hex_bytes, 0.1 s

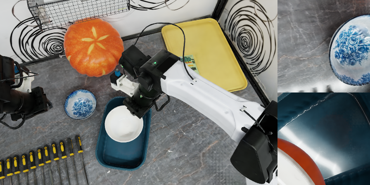R -15 625 231, -30 95 -12, 61 28 74, 4. L -294 609 239, 17 95 26, 93 -24 29, 23. Camera 754, 0 90 43, 100 0 0

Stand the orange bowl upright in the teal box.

800800800800800800FFF80B80F82A8008017F1B94
